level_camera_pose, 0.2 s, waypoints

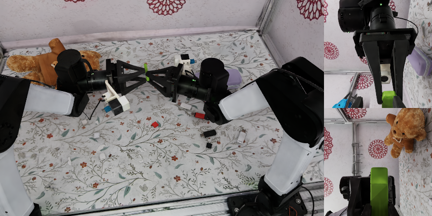R -31 511 472, -94 3 34, 2 100 -2, 18. L -60 498 464, 99 -1 15, 0 100 2, 37. Camera 691, 0 82 58, 100 0 0
R492628368406503534502600498018 L485624366599499515500600502037

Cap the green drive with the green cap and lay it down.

R494630365407511535512599500000 L475628365595509531496599486037
